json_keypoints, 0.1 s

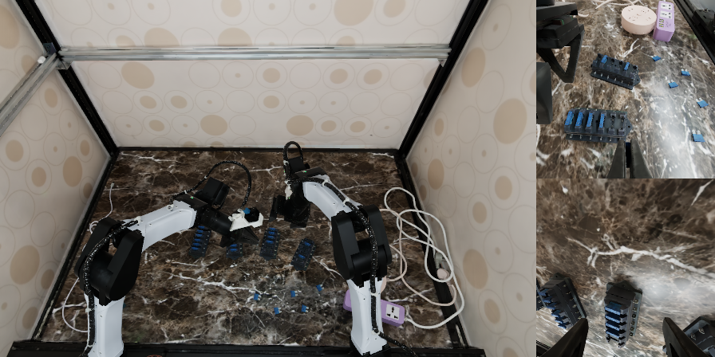R 403 -121 67, 4 35 -94, -15 -92 -35, 69. L 326 -37 95, -18 -79 -59, -98 16 9, 4. Camera -100 -74 929, 62 -1 -79, -2 -100 -1
{"right": {"points": [398.7, -163.7, 178.8, 410.0, -80.3, 82.4, 396.7, -162.6, 50.8]}, "left": {"points": [347.4, 57.7, 166.1, 314.0, -35.0, 96.4, 337.8, -38.8, 94.4]}}

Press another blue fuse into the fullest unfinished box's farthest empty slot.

{"right": {"points": [396.0, -156.2, 155.4, 399.8, -67.2, 63.2, 382.5, -148.7, 28.1]}, "left": {"points": [353.6, 38.9, 153.9, 325.4, -51.0, 78.9, 345.0, -55.1, 79.0]}}
